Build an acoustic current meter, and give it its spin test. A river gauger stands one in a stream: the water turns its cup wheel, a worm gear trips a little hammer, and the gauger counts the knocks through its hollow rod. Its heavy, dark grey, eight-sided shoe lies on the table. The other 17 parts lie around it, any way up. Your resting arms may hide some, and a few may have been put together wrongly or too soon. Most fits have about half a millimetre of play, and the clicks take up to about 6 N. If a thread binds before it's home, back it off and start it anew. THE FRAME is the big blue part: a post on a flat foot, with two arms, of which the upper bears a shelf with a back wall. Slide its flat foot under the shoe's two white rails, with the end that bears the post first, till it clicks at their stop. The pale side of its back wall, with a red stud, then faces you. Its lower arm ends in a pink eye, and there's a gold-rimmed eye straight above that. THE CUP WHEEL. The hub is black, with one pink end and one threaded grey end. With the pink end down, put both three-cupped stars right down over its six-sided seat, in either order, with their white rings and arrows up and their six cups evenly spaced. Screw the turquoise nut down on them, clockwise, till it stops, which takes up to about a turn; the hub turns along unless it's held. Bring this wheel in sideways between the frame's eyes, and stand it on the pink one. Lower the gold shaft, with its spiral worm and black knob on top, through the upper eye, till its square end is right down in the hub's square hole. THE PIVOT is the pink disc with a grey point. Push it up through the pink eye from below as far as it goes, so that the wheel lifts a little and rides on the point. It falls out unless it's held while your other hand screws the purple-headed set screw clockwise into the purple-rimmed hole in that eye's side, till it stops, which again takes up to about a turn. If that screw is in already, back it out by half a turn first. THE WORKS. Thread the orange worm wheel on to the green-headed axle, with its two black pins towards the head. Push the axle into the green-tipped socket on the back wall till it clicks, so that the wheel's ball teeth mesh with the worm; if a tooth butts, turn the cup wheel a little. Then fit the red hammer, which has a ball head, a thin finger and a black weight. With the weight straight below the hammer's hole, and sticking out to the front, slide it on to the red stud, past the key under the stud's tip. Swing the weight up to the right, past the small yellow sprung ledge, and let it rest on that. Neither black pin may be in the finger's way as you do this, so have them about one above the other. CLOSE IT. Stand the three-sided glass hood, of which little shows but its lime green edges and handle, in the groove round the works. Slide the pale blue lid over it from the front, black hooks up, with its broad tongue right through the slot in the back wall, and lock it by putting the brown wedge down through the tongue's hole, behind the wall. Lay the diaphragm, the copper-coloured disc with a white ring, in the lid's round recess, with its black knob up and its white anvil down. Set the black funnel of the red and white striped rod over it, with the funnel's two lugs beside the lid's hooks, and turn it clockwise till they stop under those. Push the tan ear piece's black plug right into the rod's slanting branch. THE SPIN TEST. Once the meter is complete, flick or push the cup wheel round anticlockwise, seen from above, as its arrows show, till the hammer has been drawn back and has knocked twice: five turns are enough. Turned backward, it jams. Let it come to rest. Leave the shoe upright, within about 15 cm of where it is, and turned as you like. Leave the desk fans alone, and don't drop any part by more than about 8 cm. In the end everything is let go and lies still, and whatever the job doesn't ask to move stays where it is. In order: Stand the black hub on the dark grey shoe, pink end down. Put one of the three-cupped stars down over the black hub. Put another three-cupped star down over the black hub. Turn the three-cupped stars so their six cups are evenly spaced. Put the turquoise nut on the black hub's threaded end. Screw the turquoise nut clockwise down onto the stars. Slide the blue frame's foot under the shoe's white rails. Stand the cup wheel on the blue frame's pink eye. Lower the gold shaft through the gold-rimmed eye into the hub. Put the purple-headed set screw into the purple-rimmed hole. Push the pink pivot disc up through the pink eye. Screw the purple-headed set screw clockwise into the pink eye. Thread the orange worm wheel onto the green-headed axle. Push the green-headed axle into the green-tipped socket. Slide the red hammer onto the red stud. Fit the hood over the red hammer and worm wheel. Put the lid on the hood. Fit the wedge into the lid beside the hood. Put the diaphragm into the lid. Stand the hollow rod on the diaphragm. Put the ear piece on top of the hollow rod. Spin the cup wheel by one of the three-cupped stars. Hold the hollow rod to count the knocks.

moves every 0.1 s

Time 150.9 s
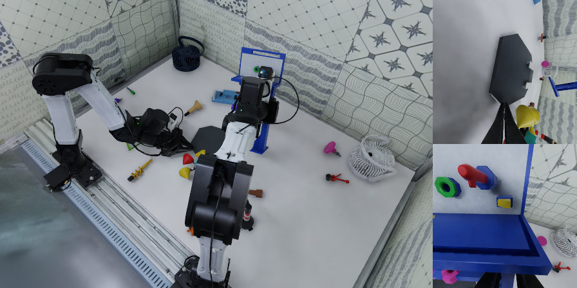C552 R543656418549540577587485453018 L484711410578560519562421497000

R482460534525498489490 L507491500500501496500
R473467527526498492490 L505493500500501497500
R470473517527499495490 L503497500
R471476509526500497490
R471477506526500499490
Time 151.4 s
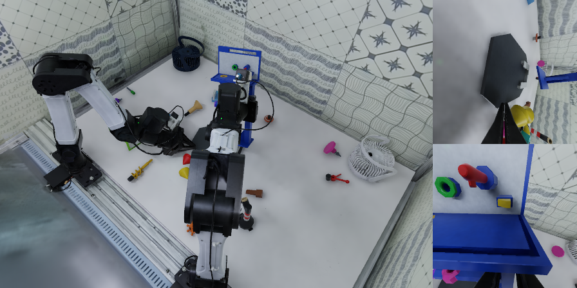C552 R529659424544529585590485458018 L486709410580557518559419496000

R471475504528501500490
R469477501528501501490
R480475502525502501490
R480475501525501502490
R479474500526501503490
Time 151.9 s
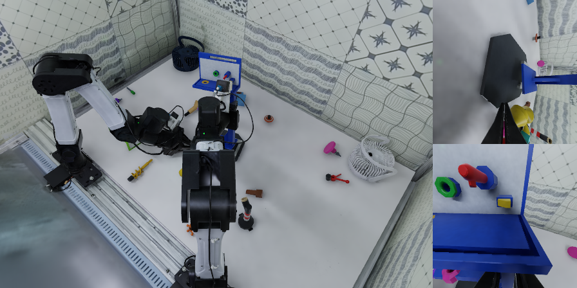C552 R515663423541519589591490460018 L486709410580557518559419496000

R474478498526501503490
R477478500523501503490
R483479500522501504490
R492477499522502504490
R494479499521502504490
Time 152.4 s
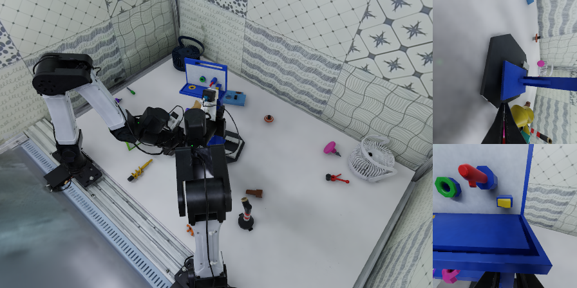C552 R506668422538512592592494462018 L486709410580557518559419496000

R493481499519502504490
R494479500518501504490
R498479500517501503490
R501481500515502503490
R502484500513502502490
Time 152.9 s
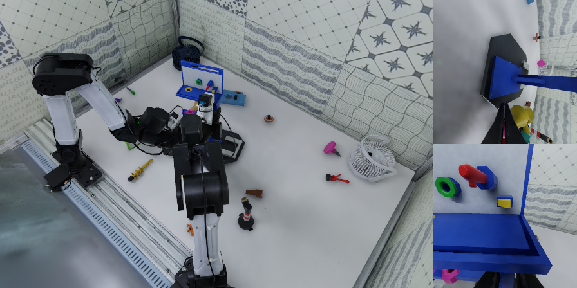C552 R503669422538508592593497463018 L486709410580557518559419496000

R502486500511501502490
R501489500510501502490
R501489500509501502490
R501489500509501502490
R502489500509501502490
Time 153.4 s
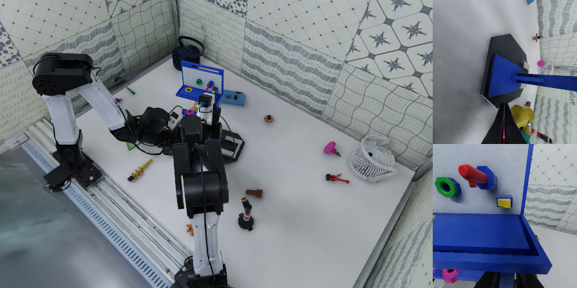C552 R503669422538507592593497462018 L486709410580557518559419496000

R502489500509501502490
R501489500509501502490
R501489500509501502490
R501488499508501501490
R501488499507500501490
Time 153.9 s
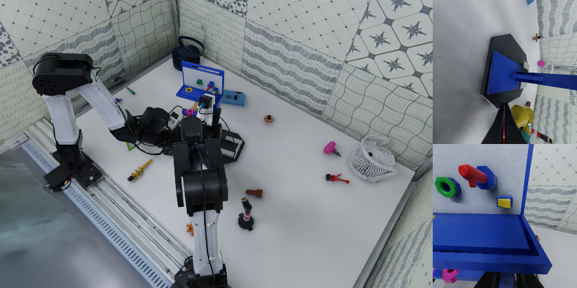C552 R503670422538505592592499462018 L486709410580557518559419496000

R501488499506500501490
R501487500506500501490
R501488501505500501490
R501490501504500500490
R500493501
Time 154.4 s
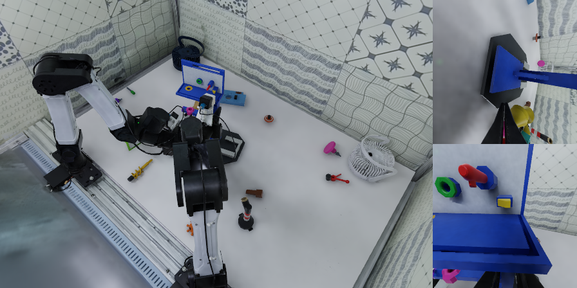C552 R503668422538501592592501462018 L486709410580557518559419496000

R501495501
R501497501
R501498501
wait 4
R499498501
R499498501
hold
hold
hold
R501499500
R501501500 L500501501
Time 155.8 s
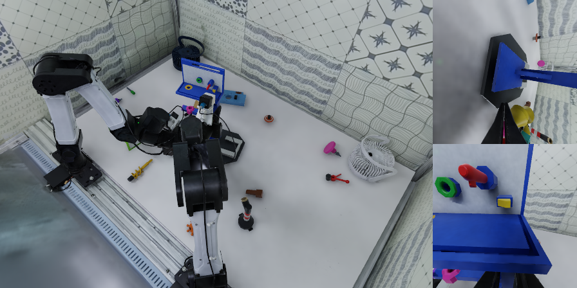C552 R503667422538500592592501462018 L486709410580557518559419496000

R502504500500501499490 L500504501501499499500
R503506499 L499507501
R504509499 L500507501
R504511499499501499490 L500505501
R504510499 L499502501
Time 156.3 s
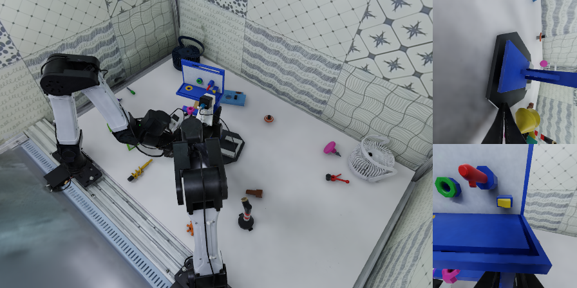C552 R503668422538500592592500462018 L486712410579558518560420496000

R503510498 L498503502502500499500
R501509498 L497506502
R501509498 L496506502
R501508498 L496507500
R501507498 L495508499500500502500
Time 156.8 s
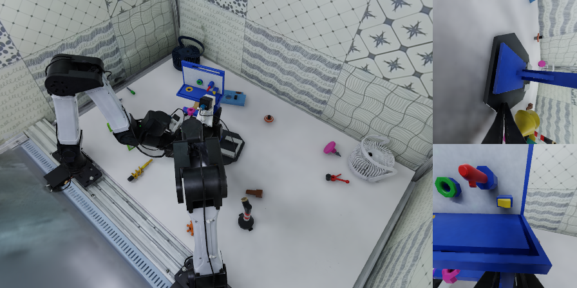C552 R504669422538500592592500462018 L487712411581556519558418495000

R501506498 L494508498
R501506498 L494508498
R501507498 L493508498
R501506498 L493508498
R501506498 L493508498499499503500
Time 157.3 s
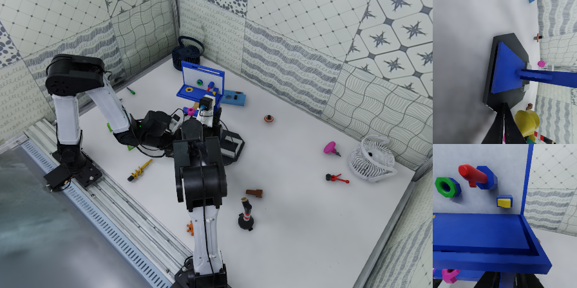C552 R503670422538500592592500462018 L487712411581555519557418495000

R501504497 L493508498499499503500
R501504497 L494508499499499503500
R501503498 L494508500499499503500
L494508500499499503500
L494508500499499503500
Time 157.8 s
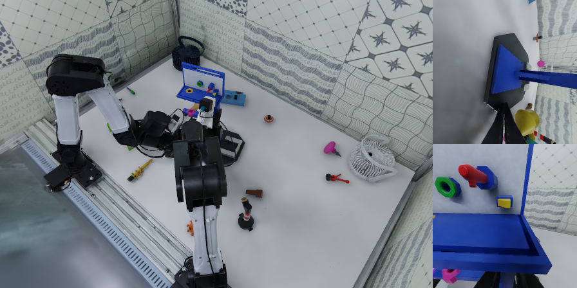C552 R504670422539500592592500461018 L487712411581555519557418495000

L495508500499499503500
L495508500500499504500
L495507500500500504500
L495507500500500504500
L495507500500500504500
L496507500500500504500
L496506500500500503500
L496506500500500503500
L496506500500500503500
L496506500
L496506500
L497506500
L497506499
L497506499
L497506500
L496506501
R501500500500499500490 L496506500
R502498499 L497506499
R504497498 L497506499
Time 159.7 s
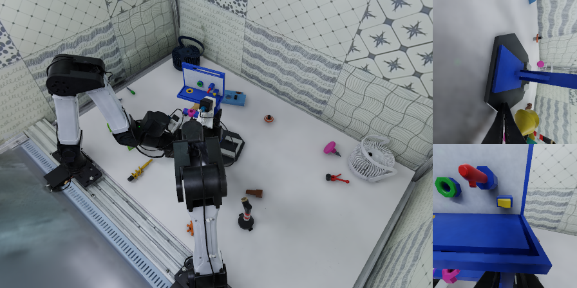C552 R504670422539500592592500461018 L487712411582555519556418496000

R506497497 L496506500
R506498497 L496506500
R505499497 L496506500
R502499499 L497506500
L497506500
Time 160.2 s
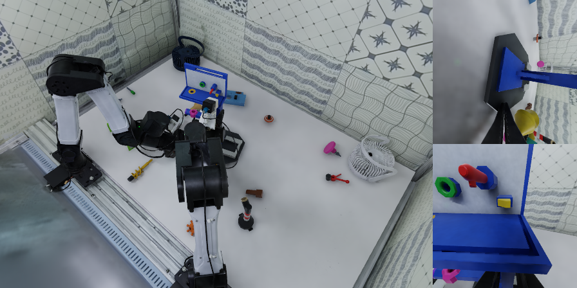C552 R506670421539500592592501461018 L487712411582555519556418496000

L497505500
L497505500
L497506500
L497506500
L497506499
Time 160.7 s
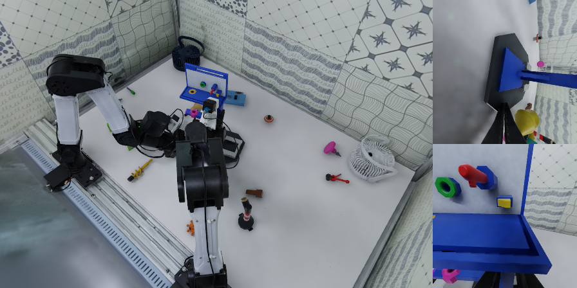C552 R506670421538500592592500462018 L487712411582555519556418496000

L497506499
L497506500
L496506501
L497505500
L497506499
L497506499
L496506500
R500499500 L496506500
R501498499 L497506500
R503498498 L497506500
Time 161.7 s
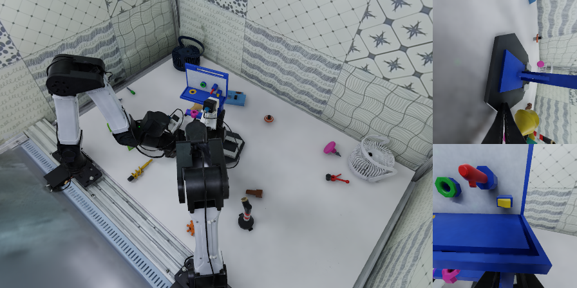C552 R506670421538501592592500462018 L487712411582555519556418496000

R505499498 L496506500
R507499498 L496506500
R508499498 L497506500
R508499498 L497506500
R506500498 L496506500
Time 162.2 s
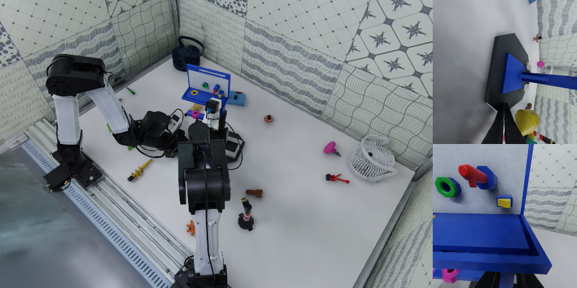C552 R508670420537501593593500463018 L487712411582555519556418496000

R505500499 L497506500
R504500499 L497506500
R504500499 L497506499
R504500499 L497506499
R504500499 L497506500
R504500499 L496506500
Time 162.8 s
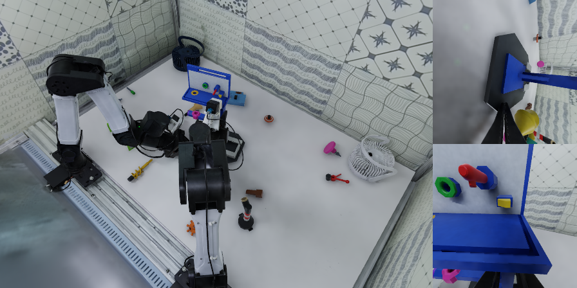C552 R508670420537501593593500463018 L487712411582555519556418496000

R504500500 L496505500
R503500500 L497506500
L496506500
L496506500
L497506500
L497506500
L497506499
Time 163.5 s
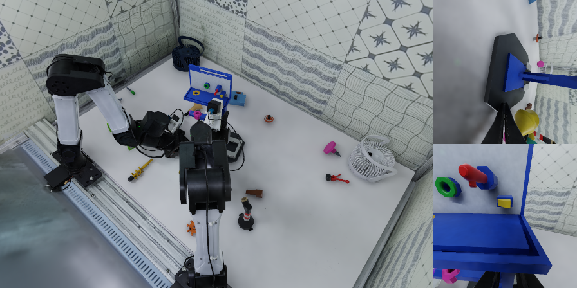C552 R509670420538501593593500462018 L487712411582555519556418496000

R501500500 L497505499
R502499499 L497506500
R506500497500501499490 L496506501
R510501496 L496506500
R513501495499501498490 L497506499
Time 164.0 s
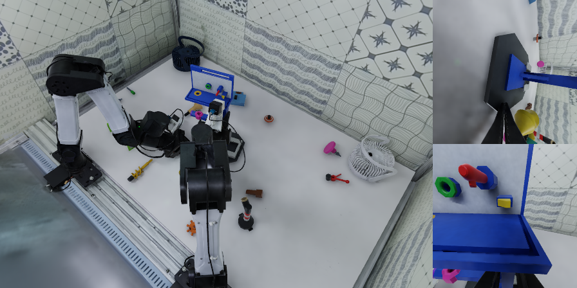C552 R510670419538500592592500462018 L487712411582555519556418496000

R515501494499501498490 L497506499
R518502494497503497490 L496506500
R520503493497504497490 L496506500
R518504494496505497490 L496506500
R517505494495506496490 L497506500
